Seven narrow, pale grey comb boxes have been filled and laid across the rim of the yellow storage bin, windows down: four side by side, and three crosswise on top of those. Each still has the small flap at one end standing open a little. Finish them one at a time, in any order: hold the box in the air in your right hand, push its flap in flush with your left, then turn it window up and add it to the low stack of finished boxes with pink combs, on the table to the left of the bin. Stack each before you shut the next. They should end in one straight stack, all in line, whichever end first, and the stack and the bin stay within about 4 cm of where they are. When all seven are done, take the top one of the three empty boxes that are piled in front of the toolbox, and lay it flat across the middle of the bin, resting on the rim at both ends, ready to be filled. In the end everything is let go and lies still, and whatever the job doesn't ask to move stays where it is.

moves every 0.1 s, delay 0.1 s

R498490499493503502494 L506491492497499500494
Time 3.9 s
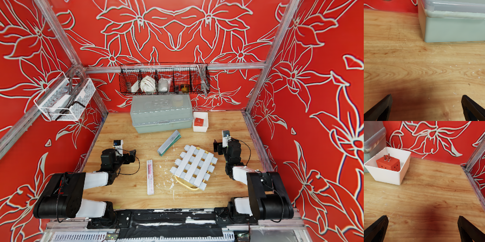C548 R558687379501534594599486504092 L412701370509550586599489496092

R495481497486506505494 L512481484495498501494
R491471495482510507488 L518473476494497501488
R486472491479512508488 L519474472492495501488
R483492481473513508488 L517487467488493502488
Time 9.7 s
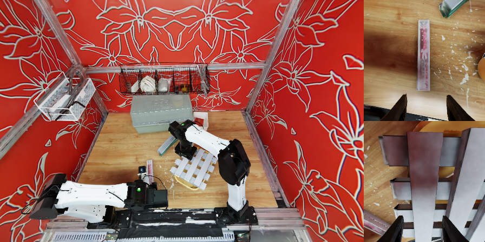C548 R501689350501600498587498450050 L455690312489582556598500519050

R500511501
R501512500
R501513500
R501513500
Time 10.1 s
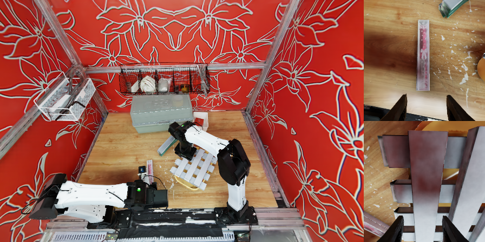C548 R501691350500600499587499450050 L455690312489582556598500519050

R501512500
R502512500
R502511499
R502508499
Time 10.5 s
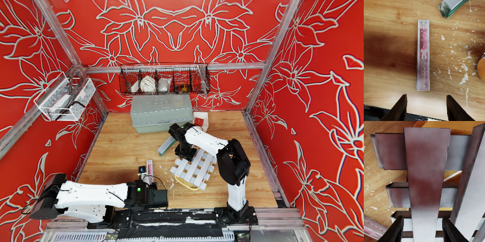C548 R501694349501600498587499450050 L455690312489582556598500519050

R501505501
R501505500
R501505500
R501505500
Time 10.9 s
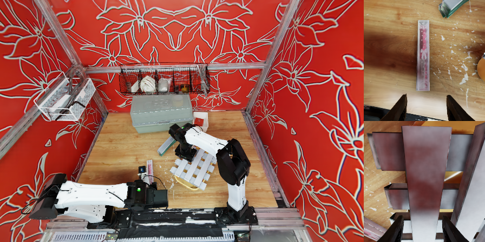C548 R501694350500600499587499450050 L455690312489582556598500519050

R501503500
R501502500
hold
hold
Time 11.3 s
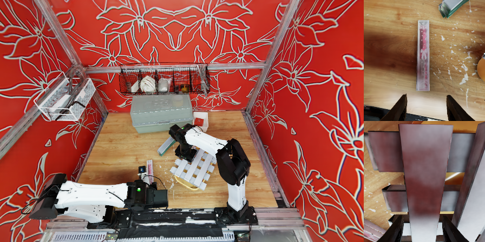C548 R501695349501600499587499450050 L455690312489582556598500519050

hold
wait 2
R501499500501501500494
R500499500500501500494
R500499500500501500488
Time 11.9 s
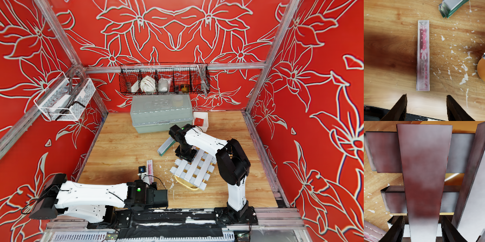C548 R502695349501600499587498450046 L455690312489582556598500519050

R500498501500500501488
R500498501500500501488
R500498500500500501488
R500498500500500501488
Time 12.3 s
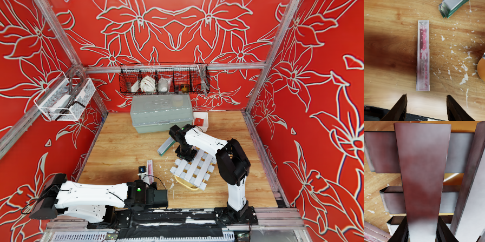C548 R502695349501600499586498450033 L455690312489582556598500519050

R500498500500500501488
R500498500500500501494
R500498500500500501494
R500499500500500500494
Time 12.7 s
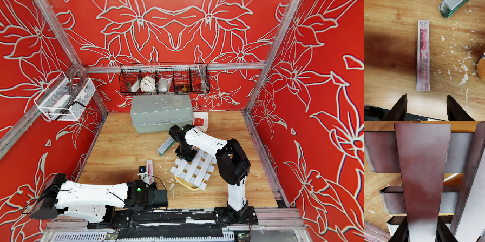C548 R502695349501600499586498450032 L455690312489582556598500519050

R500498500500500500504
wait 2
R500496500 L501490501500502492500
R500493500 L501480501500503484500
R499485500 L502472504500504477500
R499477501 L500472505500505475500
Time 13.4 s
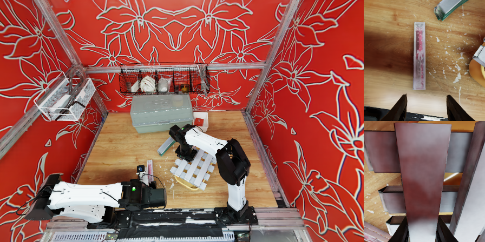C548 R502695349502600498586498450032 L456685312499582557598489517050

R498468502504498509500 L500478508499505476500
R499464501506497516500 L504482508498506477500
R497462501507495522500 L508483509498507476500
R495465504508494524500 L512482509498509475500
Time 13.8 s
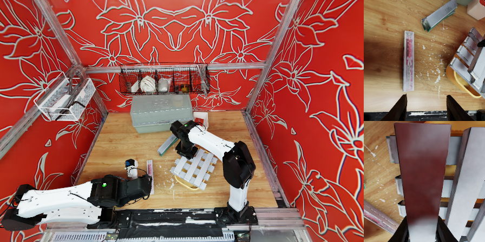C548 R501685349492600503586508450032 L454675316521578559592463515050

R490472507508493525500 L514482509499510474500
R486477509508492526500 L517480510499511473500
R483478512509491527500 L520480510500512472494
R480476514510491528500 L522479511501513470494
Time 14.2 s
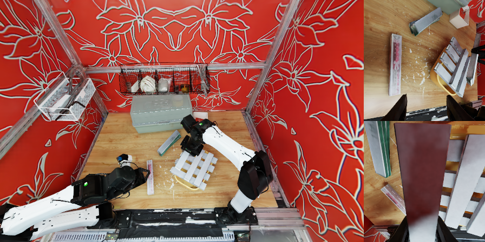C548 R502675350469595510583532454032 L454669321541570559580442514049

R478476516511491529500 L525479510501514469488
R477476517512490529500 L526476509503514468488
R476477518513490530500 L527473509504515467488
R475476518514490530500 L527471508505515466488
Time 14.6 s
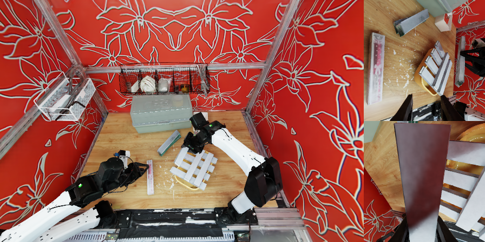C548 R499670354446583514574555461032 L455666326558558557563424513033

R474476518514491531500 L526470508506515465488
R473474519515491532500 L525468506507515465489
R473474519516491532500 L524467504508514464494
R473473519516491533500 L522465503509513463500
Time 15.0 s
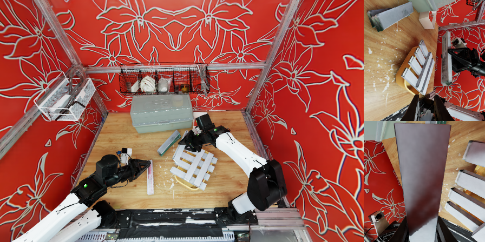C548 R495668357426566517559574469032 L459665331574540554541409511017

R473472518517492533500 L521467501509512463500
R473471517517492533500 L518467501509511464500
R479473514514493525500 L513466498510509472500
R480475513514494524500 L512464497511508480500
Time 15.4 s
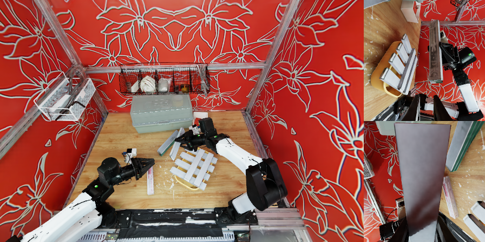C548 R489665361411542518538590479032 L464665334585518550515402511016

R482479512513494522500 L511464496512506486500
R484486509511494521500 L511471496511505490500
R488487507509495516500 L509478495509505492500
R489485505510496515500 L507482496507504494500
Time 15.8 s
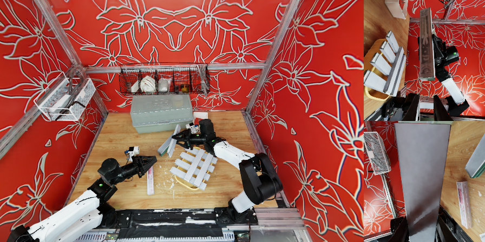C548 R485663364405525518522596486032 L467660334587508548505400506016

R489484503511496516500 L506483497507503495500
R488488503510495516500 L507482497507503495500
R488492503509495516500 L508482498507503495500
R490489501509496513500 L506481498507503495500
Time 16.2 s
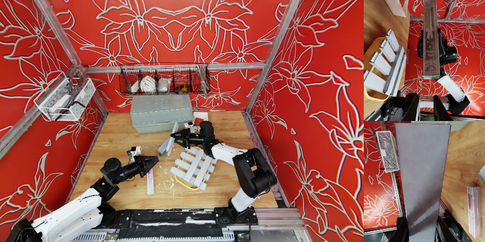C548 R483662366402512518511599490032 L469661335588508547505400508016

R493488497509496510500 L504478497508502494500
R495487495508497507500 L502476497508502494500
R496491495506497505500 L502477496508503494500
R496497496504497503500 L502478496508503494500
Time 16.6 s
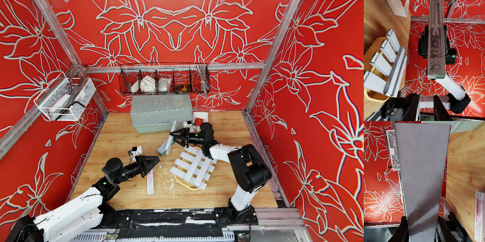C548 R482659367402504517503600495032 L469662335587509548506400508016

R496499496504497502500 L502478496508503494500
R497501497503498502500 L501480497507502495500
R498500498 L501485497505502496500
L501490497504502498500
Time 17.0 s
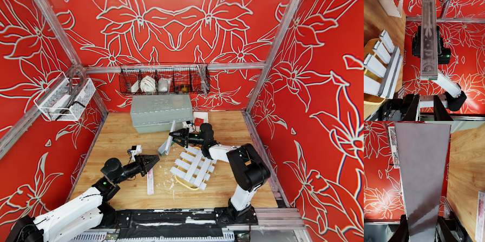C548 R481659366401502515501600497032 L470658335588503548502400503016

R500498500 L501496497
hold
hold
hold
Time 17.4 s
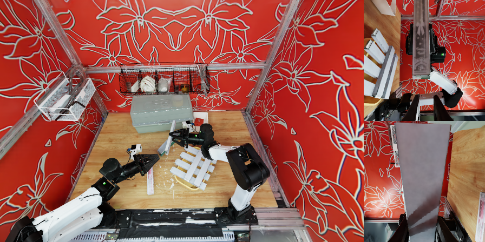C548 R481659365401500515500600499032 L470656334589500547500400500016

L500502500
L500502500
L500502500
L500502500
L500502500
L500502500
L500502500
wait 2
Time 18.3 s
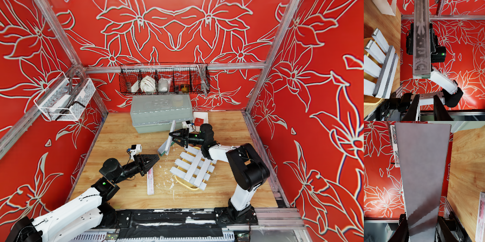C548 R481659366401500515500600499032 L470656334589501546501400501016

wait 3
L503500502
L506500503
L508500505
L508499506
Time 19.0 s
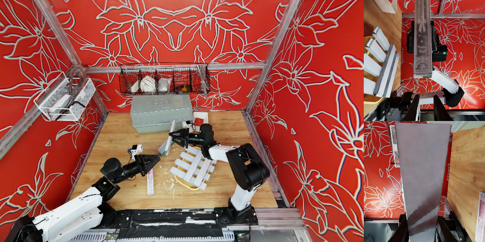C548 R481659366401501515500600498032 L471657334589502545502400502016

L507496507
L507494507502498498500
L507494507502498498500
L507494507502498498500
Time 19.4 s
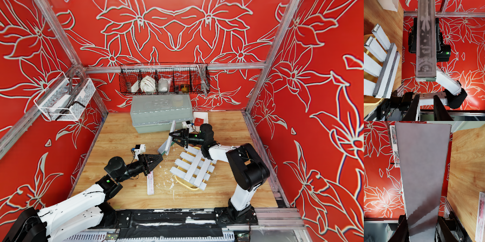C548 R481659365401501515500600498032 L474658335590504544503400503016

L505495507502498498500
L505495506502498498500
L506495506502498498500
L507495505502498498500
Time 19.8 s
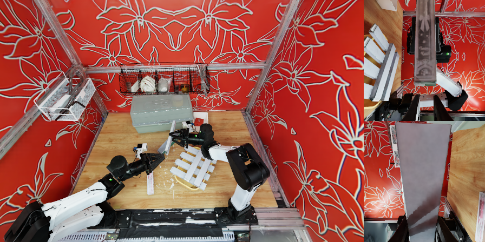C548 R481659365401501515500600498032 L476658336590503544503400502016

L505495505502498498500
L505496506502497498500
L505496508501497498500
L505496508501498498500
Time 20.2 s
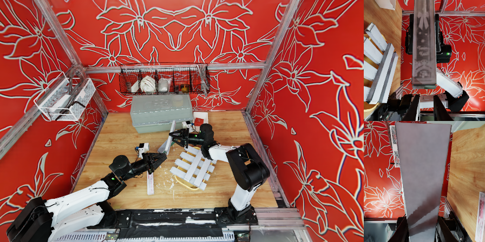C548 R481659365401501515500600498032 L479657336590503544502400502016

L503496510501498498500
L502496510501498498500
L501496509501498498500
L499496509
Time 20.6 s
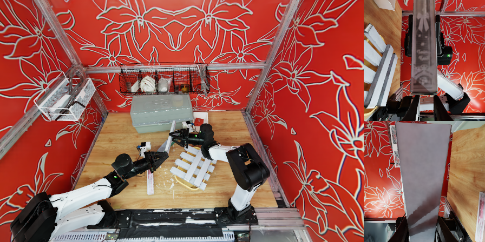C548 R481659365401501515500600498032 L480657338590503544503400502016

L498497510
L497497511
L495497512
L494497513
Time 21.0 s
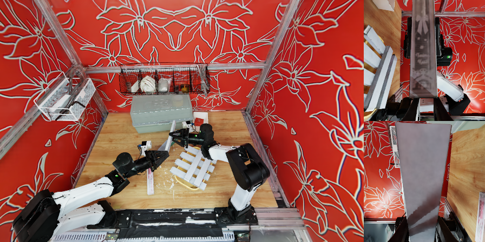C548 R481659366401501515500600498032 L481657339590503544502400502016

L494497514501498498500
R499499498 L494497515501497498500
R499499497 L493497517501496498500
R498499496 L492497517501496498500
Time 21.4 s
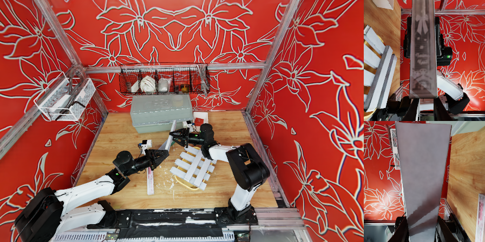C548 R481659367401501517500600498032 L481657340591503541502400502016

R498499495 L492497519501495498500
R498499495 L500500500500500500500
R497499494500497500500 L500500500500500500500
R497499494500497500500
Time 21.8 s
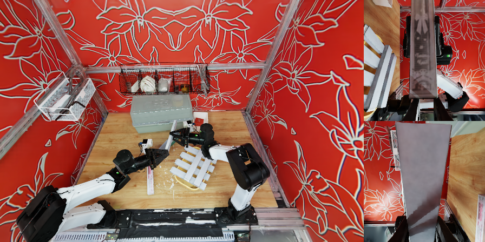C548 R481659367401501517500600498032 L481657340592502539502400501016

R498499496 L497500504
R498499498 L497500504
R498499498 L497500505
R499499499 L497500505
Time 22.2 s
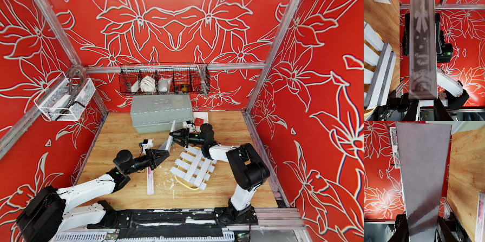C548 R481659366401501516501600498032 L481657340593502537502400501016

R499499499 L495500496
R499499499 L493500486
L481503489500496500540
R502499503 L471509496499496500540
R505499508501504500500 L475516513497497502532
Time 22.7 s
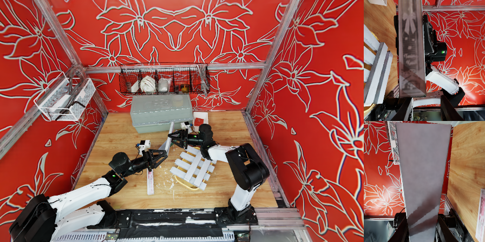C548 R479659364401501511501600497032 L478654337592499540499400498045

R505499508501504500500 L482520527495498503512
R505498508501504500500 L498518530495502502506
R503498507501504500500 L507506528499504500500
R503498506501503500500 L510494521503505498500
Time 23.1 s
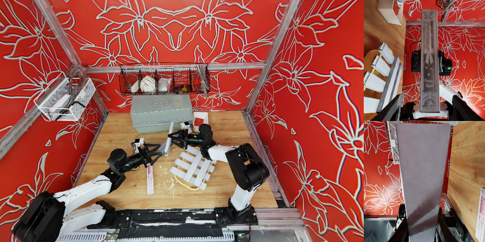C548 R480659364401501511501600497032 L472661350587506548504400505066

R502498505501503500500 L512489514504504497500
R502498504 L513491509503504497500
R501498502 L514496507502503498500
R500498501 L514499505501503498500
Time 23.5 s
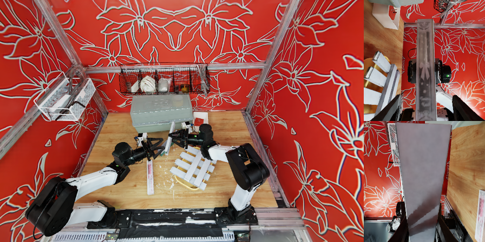C548 R480660365401501513501600497032 L474659355588503548502400502066

R500498500 L514499501501503498500
R500498500 L513498499
R500498499 L513498498500502498500
R500498499 L513499499
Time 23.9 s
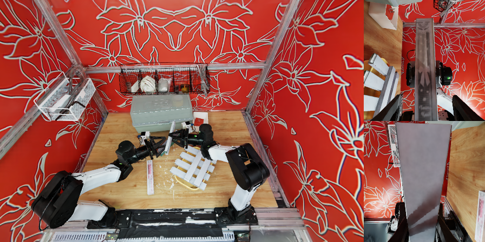C548 R480660365401501514501600497032 L478658357588502548502400501066

R500498499 L513500499500501499500
L509501499
L506501498
L504501498
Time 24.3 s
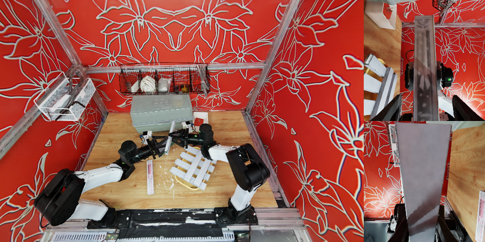C548 R480659365401501514501600498032 L480658357587502549502400501066

L504501497
L505501496
L505501496499503499500
L504501496
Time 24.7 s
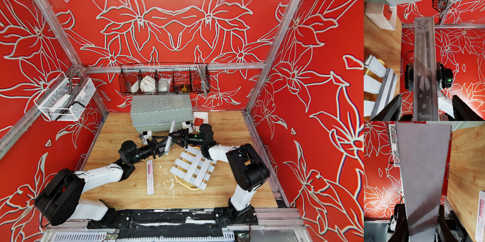C548 R480659365401501514501600498032 L480658357587502549502400501066

L503500497
L502500498
L502500498
L501500498
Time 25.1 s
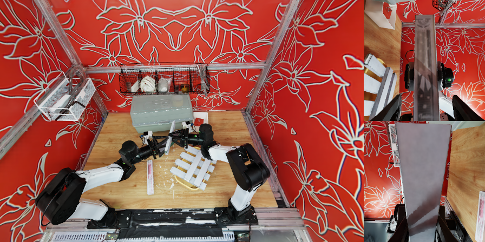C548 R480659365401501514501600498032 L481659357588502548501400502066

hold
hold
hold
hold
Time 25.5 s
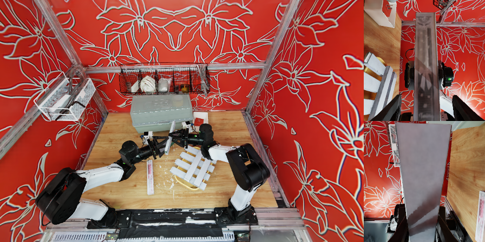C548 R480659365401501514501600498032 L481659357588502547501400502066

hold
L500500500500500500494
L500500500500500500494
L500500500500499500488
L500500500500499500488
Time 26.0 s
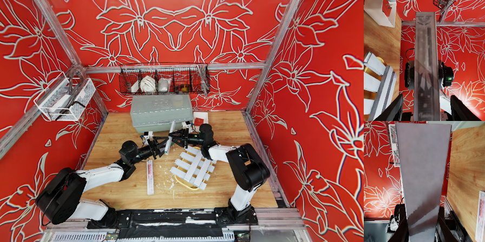C548 R480659365401501514501600498032 L481659357588502547501400502059

L500500500500500500488
L499500501500499500488
L499500501500499500488
L499500501500499500488
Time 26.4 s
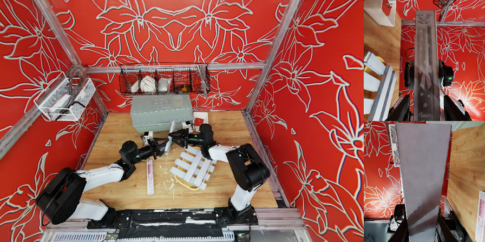C548 R480659365401501514501600498032 L481659356588502547501400502040

L499500501500499500488
L499500501500500500488
L499500501500500500488
L499500500500500500494
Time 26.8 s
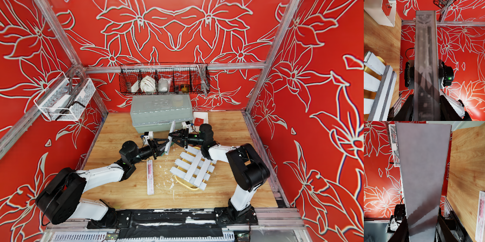C548 R480659365401501514501600498032 L481659356588502547501400502032

L499500500500500500494
R500500500500500500517 L499500500500500500494
R500500500500500500517 L500500500500500500504
R500500500500500500512
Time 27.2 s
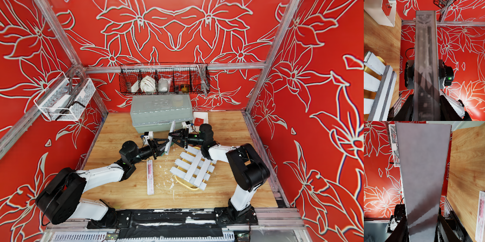C548 R480659365401501514501600498048 L481659356588502547501400502032

hold
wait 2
R510501498498501492500 L493502499500498508500
R520502496495503484500 L486503499500497517500
R527502494493504478500 L480506495501496524500
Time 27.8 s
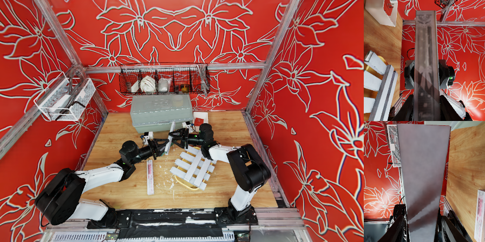C548 R482659365401505515504600496048 L481659356588504547504400503033

R529506492492504475500 L476512495501495528500
R528520489488504472500 L474530490498494532500
R529532485484505470500 L473543487495494534500
R530536482483506469500 L471546483495494535500
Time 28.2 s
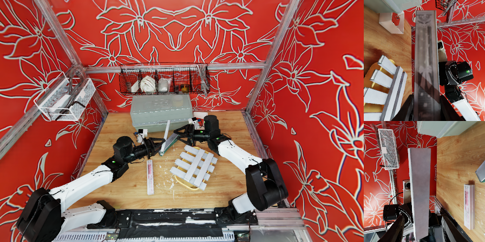C548 R491655363406528520527596492048 L474657353582523552528404499033

R531532480484505469500 L472543479496494535500
R531529479485505469500 L472542475497495534500
R531527478486505469500 L472541473497495534500
R530528476486506469500 L471542473498494535500
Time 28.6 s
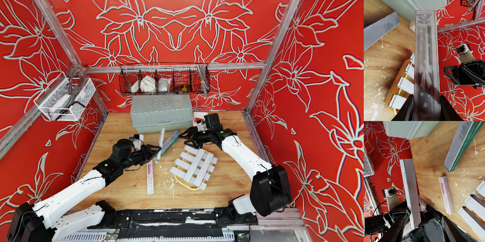C548 R497659359417551520548586481048 L468665347571543555551414502033

R530527475486506469500 L470543473498494535500
R527526475487505469500 L469542474499493535500
R525525476487505469500 L467542475499492535500
R524526478487505469500 L467542476499492535500
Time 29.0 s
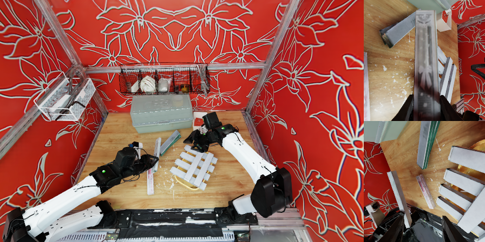C548 R504664354435574519568567470048 L463674338555562556573431505032

R524529480487506469500 L466543477500491535500
R523533482486507469500 L466543480500490535500
R523533483486508469500 L466544482500489535500
R521532485486509469500 L466543486500488535500
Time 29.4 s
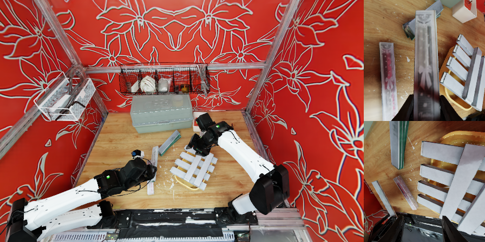C548 R509670348457589513582545464048 L460684330534574558589455506032

R520531487487509469500 L467539488501488535500
R518532489487509468500 L470533492502489534500
R517531491488509469500 L474526496503490532500
R515523493491508476500 L479514500504492523500
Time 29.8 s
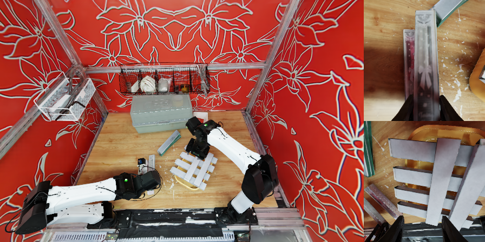C548 R511678346483598505588518456048 L455697325505582557598485512032

R514520494494506483500 L481509502504494515500
R513516494496505489500 L482506502504496510500
R511517494497503492500 L484507501503497508500
R509520493496502493500 L485510500502498509500
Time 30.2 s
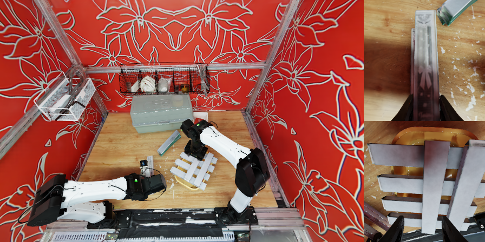C548 R512682346494600503588506452048 L454699325495581559598494517033

R508519493496502493500 L485511499502499509500
R506516495497502494500 L484512499502499509500
R506517495497502494500 L483512498501499508500
R507519494496502494500 L484511499501499508500
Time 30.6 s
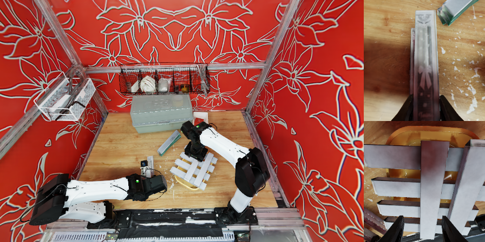C548 R513685346495600502587505452048 L454701325494580559598494517033

R507518494496501494500 L484510498501499508500
R507515494496501494500 L484509498501499509500
R507512494496501494500 L483509498501499509500
R507511493496501494500 L483508498501499509500
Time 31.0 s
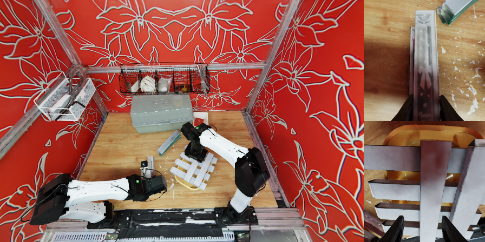C548 R513687346495600503587506452048 L454702326495580559598494517033

R507511493496501494500 L483507498501499509500
R507511493496501494500 L483507498501499509500
R507510493496501494500 L483507498501499509500
R505507494497501496500 L484506498500499508500
